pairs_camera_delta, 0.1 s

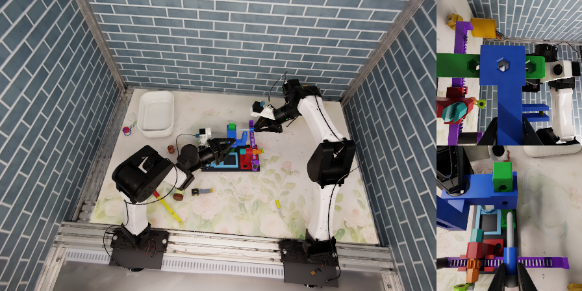R 156 -70 907, -72 38 59, -1 -84 54, 14. L 52 -9 871, 87 -45 22, -6 -53 -84, 24. Camera 911, 2 -51 -86

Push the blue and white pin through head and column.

R: position x=-5 y=+3 z=-4 rotation rx=-1.3 ry=-1.1 rz=+0.5 grip=-14 | L: position x=+2 y=+1 z=-1 rotation rx=+0.0 ry=+0.1 rz=+0.1 grip=-1
